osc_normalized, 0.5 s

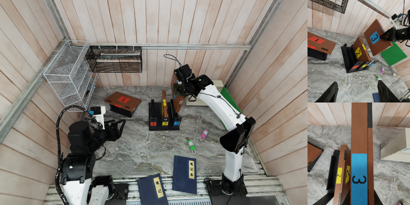R 457 -84 276, 62 5 -78, 5 -100 -3, 22. L 226 228 327, 81 -49 -33, -31 -82 48, 61. Camera -106 90 878, 62 -3 -78, -4 -100 1

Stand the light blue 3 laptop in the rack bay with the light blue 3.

[-0.026, 0.004, -0.224, 0.004, 0.119, -0.001, 1.00, 0.027, 0.280, -0.053, 0.520, -0.084, 0.156, -0.30]
